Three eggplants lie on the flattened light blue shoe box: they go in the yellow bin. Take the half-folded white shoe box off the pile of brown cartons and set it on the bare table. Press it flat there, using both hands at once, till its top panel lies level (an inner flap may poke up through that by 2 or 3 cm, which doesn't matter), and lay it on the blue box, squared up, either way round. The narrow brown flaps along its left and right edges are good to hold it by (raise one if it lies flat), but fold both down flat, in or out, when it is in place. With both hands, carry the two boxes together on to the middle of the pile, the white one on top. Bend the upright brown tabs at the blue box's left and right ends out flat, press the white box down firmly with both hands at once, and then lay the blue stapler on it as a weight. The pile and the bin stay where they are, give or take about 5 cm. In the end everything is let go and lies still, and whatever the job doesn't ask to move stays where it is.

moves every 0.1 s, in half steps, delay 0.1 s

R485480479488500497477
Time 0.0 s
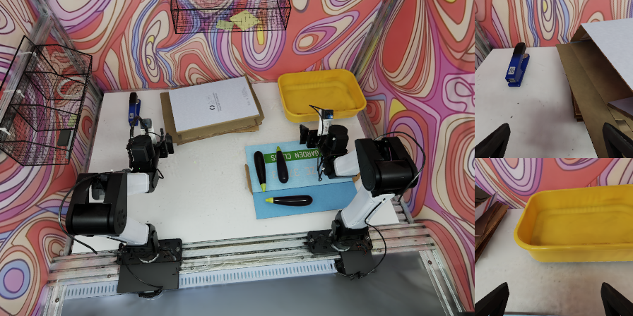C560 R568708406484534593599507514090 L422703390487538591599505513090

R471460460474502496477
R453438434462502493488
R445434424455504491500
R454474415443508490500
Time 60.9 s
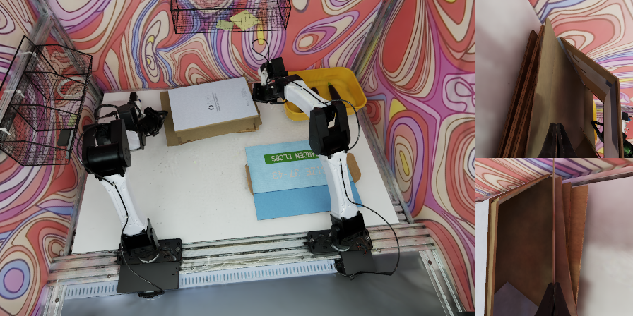C560 R513711443452575545587544521002 L423712424544535583537409519011

L484520501508508503522
L508534503502510500500
L516530505502508500500
L514518505502506500500
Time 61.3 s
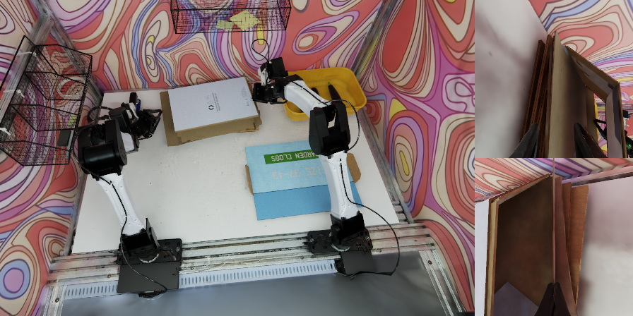C560 R513711443452575545587544521002 L420715423545535582538409518033

L512506507504506500500
L512502507504506500500
L512504507504506500500
L517502509504504500500
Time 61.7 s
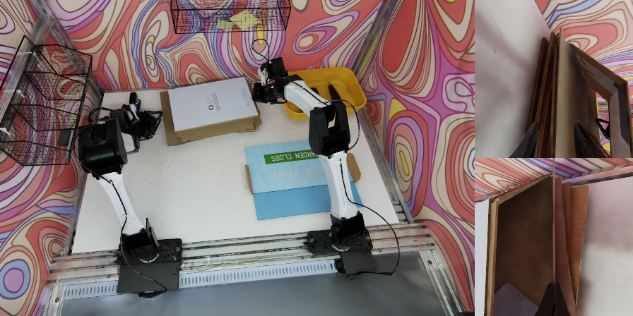C560 R513711443452575545587544521002 L420716423545535582538409518033

L521502512
L521500512
L523498512
L517500511
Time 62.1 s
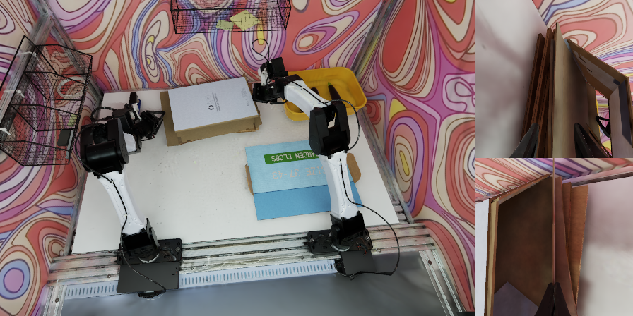C560 R513711443452575545587544521002 L423716423548534581539409515033

L511502511
L511502511
L509502511
L505504508
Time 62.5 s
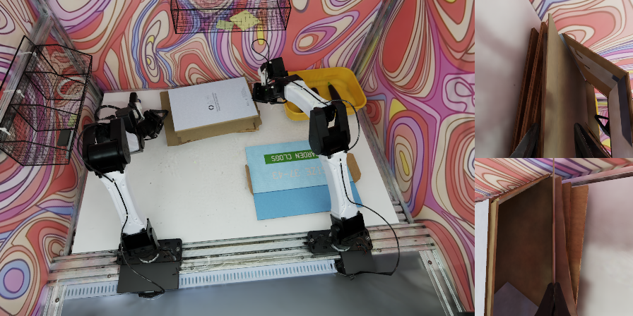C560 R513711443452575545587544521002 L426715424548533581539409514033

L499504508
L496504506
L496504506
L496504506
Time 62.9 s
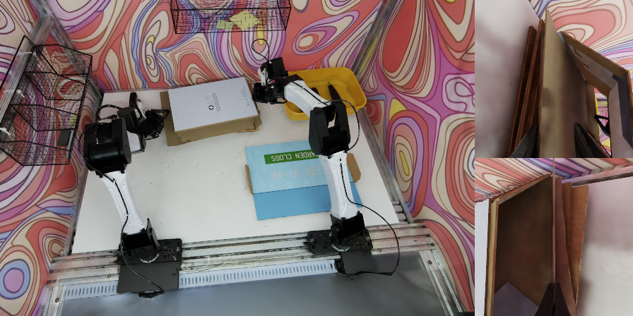C560 R513711443452575545587544521002 L426715424548533581539409515033

L498504504
L500504504
hold
hold
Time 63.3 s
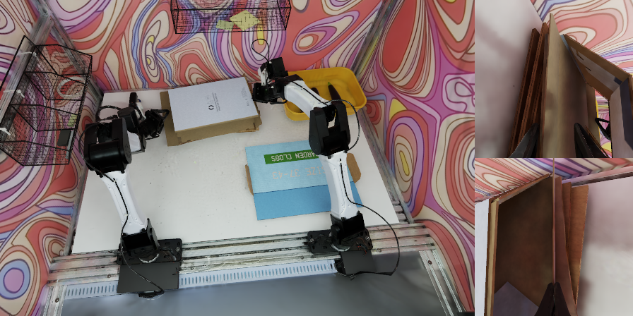C560 R513711443452575545587544521002 L426716425546534582538409516033

hold
hold
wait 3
L500500500500502500472
L500500500500502500472
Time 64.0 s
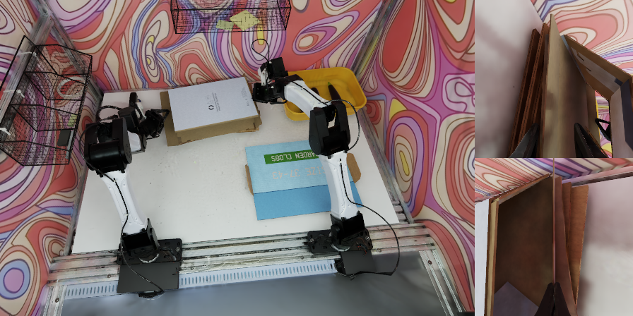C560 R513711443452575545587544521002 L426716425546534582538409516026

L500500498500502500487
hold
hold
hold
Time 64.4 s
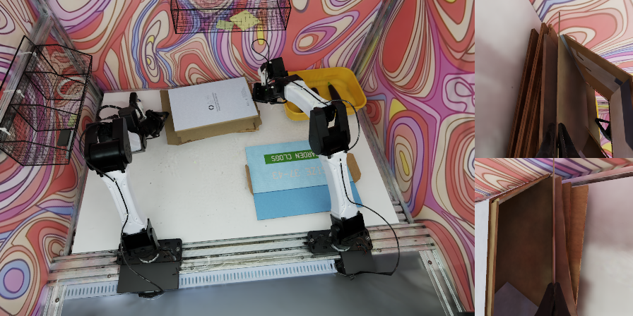C560 R513711443451575545587544521002 L426716425546534582538409516003

L502502498500502500496
hold
hold
hold
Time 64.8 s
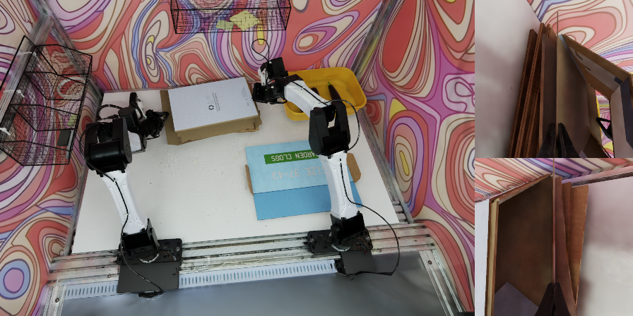C560 R513711443451575545587544521002 L426716425546533582540410514002

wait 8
R498472498506500500498 L499478486498502496499
R496444496510502501498 L498454472500506494499
R490438467512502501498 L494448445500508494499
R482434447514502501498 L486442421502508494499
R479436458518502503498 L485454431504506498499
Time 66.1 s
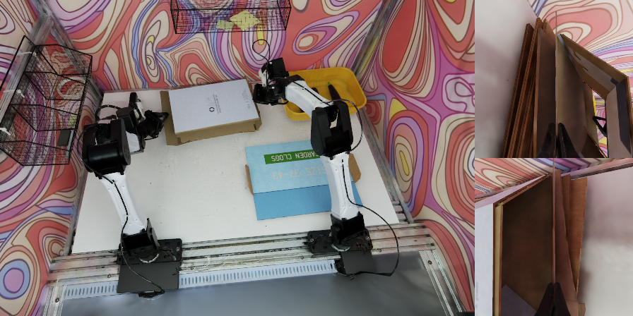C560 R513710438453577543588544519002 L427713421550533580537408514002

R474442464520500503498 L481468430506504500499
R474448466522500506498 L479476430508502503499
R473448462522500506498 L479478426508502505499
R471450454522500506498 L478482418506502502499
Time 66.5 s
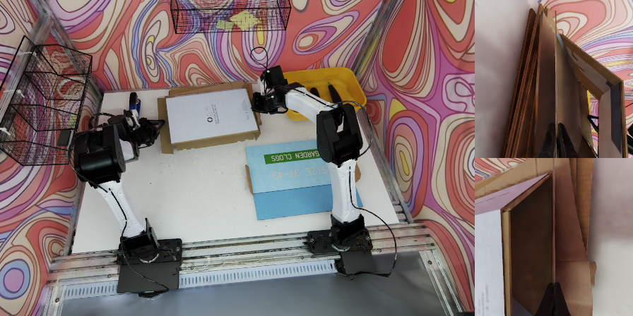C560 R512708423455579542589542516002 L425711408553532578533407516002

R469452454522500506498 L476484416506502502499
R471454460522500506498 L477486422504502502499
R471454458522500506498 L478492420502500500499
R471456456522502506498 L478496416500500500499
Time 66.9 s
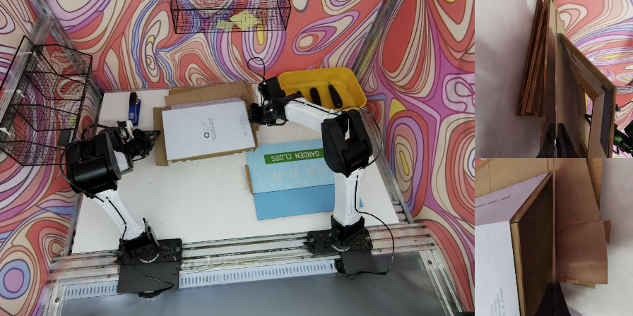C560 R509708411456580541590542515002 L422711396555531578530406516002

R471456458520502505498 L480500416498500500499
R469456456520502505498 L476502416496498500499
R465458455520500505498 L474502416494498502499
R470458472520500505498 L479502432494496504499
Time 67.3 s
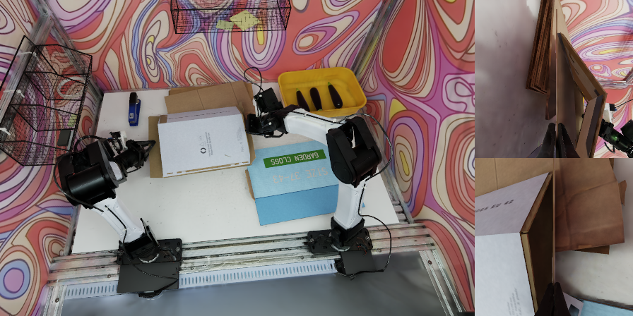C560 R506708398457580541590541515002 L420710384557530577528405516002

R468458476520500505498 L476502436496496506499
R468458476520500505498 L472504436495494508499
R462458465520502505498 L469504426493494508499
R461456461520502505498 L469502422491494507499
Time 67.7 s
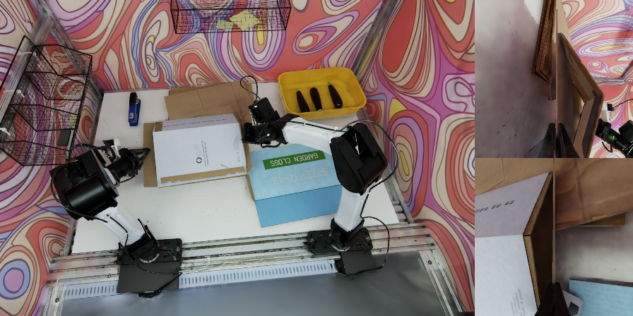C560 R503708389457581541590541514002 L416708375557529577527405516002

R459454461522502506498 L467504423491494511499
R457452463522504508498 L465506425491494515499
R452452465521504512498 L459510431492496526499
R448452466523504516498 L453514432493498536499
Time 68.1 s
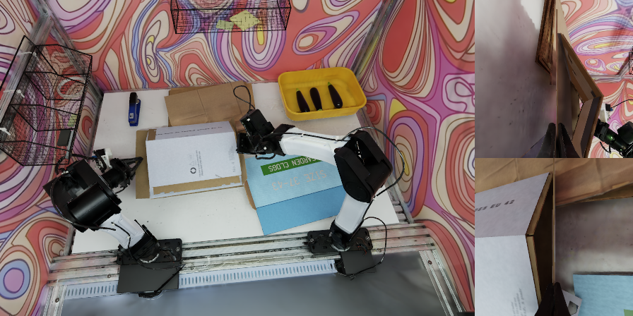C560 R498707379458580543591539516002 L412707365556528578528405514002

R453466461521504516498 L457524433492500550499
R457478455519504515498 L461534431492500560499
R467500452515502513498 L475546430489502565499
R473512452511500511498 L483548433487502563499
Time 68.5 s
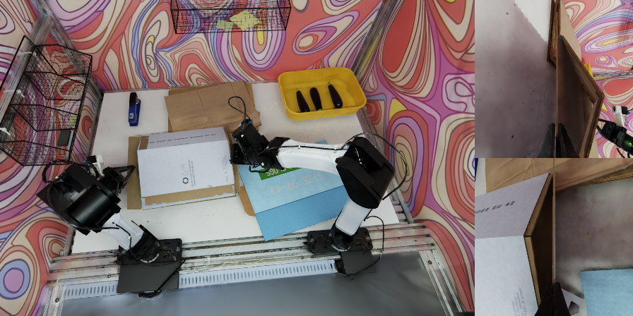C560 R493708370456577547589542516002 L407709357549537579546412513002

R480508465509498509498 L490542445488502551499
R486518473506498504498 L493546457487502547499
R489526479 L494548466485502545499
R491530481504498502498 L496548470485502545499
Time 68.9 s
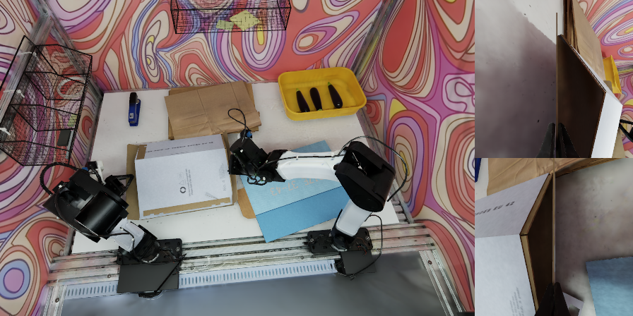C560 R492711365454575548588544516002 L406713352542547578561422514002

R491522487 L494538475485502537499
R490524493502498498498 L491536481485502535499
R492528495 L493538483486500533499
R492532497 L495540482484500533499
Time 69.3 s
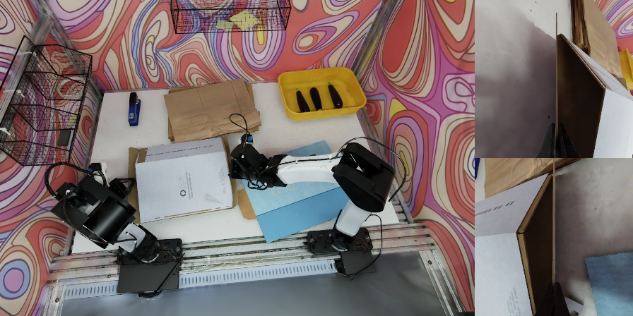C560 R492714363453574548588545516002 L407716351536553577571432515002

R494536498 L495538484486500531499
R494536498 L493536485486498529499
R496538496500496494498 L493536483486498527499
R496538496500496494498 L493536483484498527499
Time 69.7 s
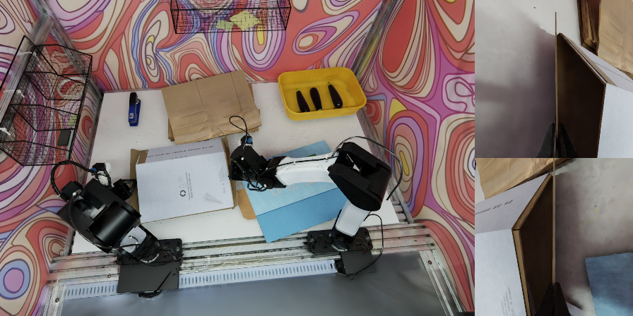C560 R492716363453574548588545516002 L407719351531558576577439515002

R496532496500496494498 L493530483486498521499
R498528496500496494498 L493526483487498517499
R498522496500496494498 L493522481487498515499
R498522496500496494498 L493522481487498513499
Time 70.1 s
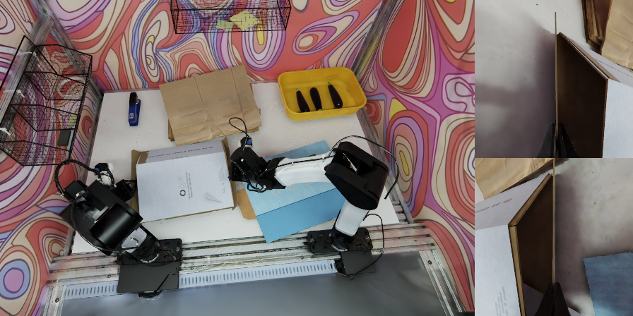C560 R492718363453574548588545516002 L407720351529559575579441516002

R498522496500496494498 L493520481487498513499
R498522496500496494498 L493520483489498513499
R498518496500496494498 L495518484489498513499
R498510498 L495516488491498509499
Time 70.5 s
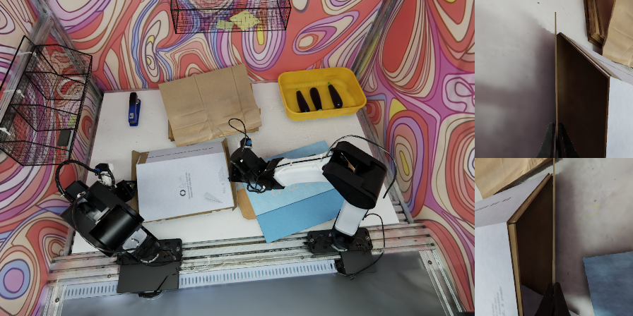C560 R492720362454575547588544516002 L407721350527561574581444517002

L495510492493498508499
L494508496494498506499
L494508496496498504499
L494508496
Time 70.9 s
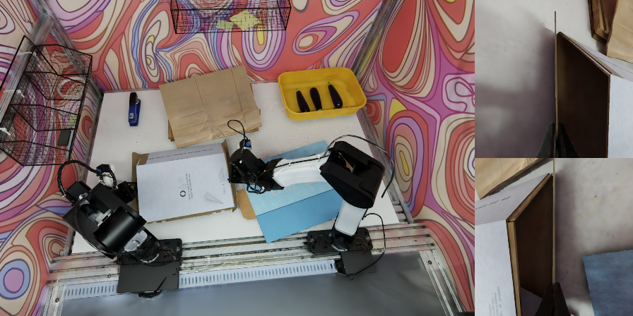C560 R492720362454576547589543517002 L408721349526563573582445517002

L494506496
L494504498
L494502500
L494500500
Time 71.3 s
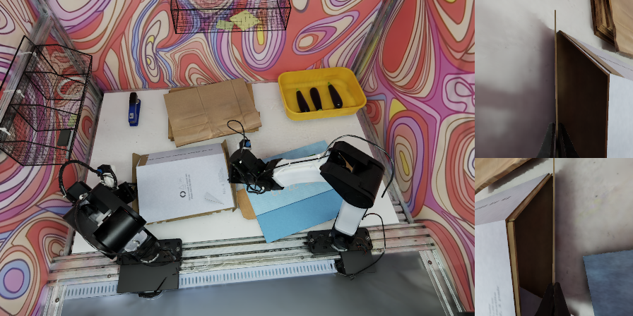C560 R492720362454576547589543517002 L408722349526564572583447518002

L494500502
L494498502
L494498502
L494496504
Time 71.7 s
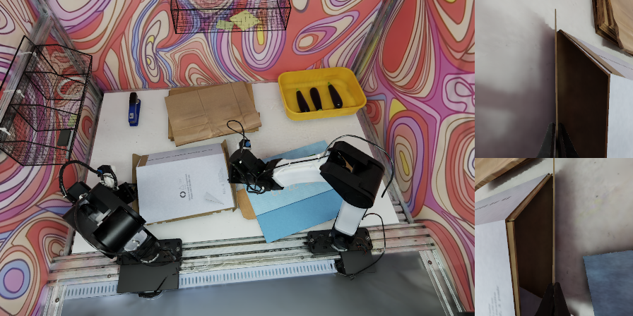C560 R492720362454576547589543518002 L408723348526564572582446519002

L494496504
L496496504
L496496504
L496496504
L496496504
L496496504
R500500500502502500516 L498496504502500502516
R496500500502502500516 L502496506502500502516
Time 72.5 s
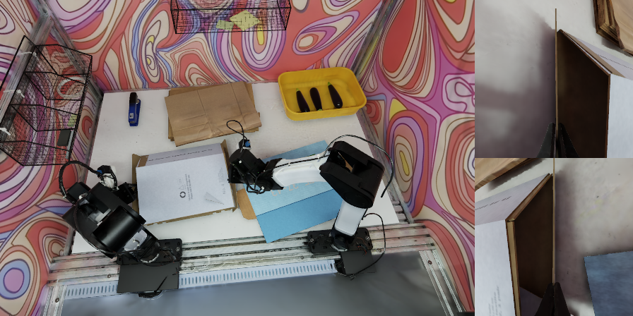C560 R492721362455576547589541519005 L407723348525565572582446521005

R496498500500504504512 L504494506504502502512
R486494497495504512500 L515490509508508501500
R498488496494506506500 L516476507505514516500
R511486493492508497500 L514466507502516532500
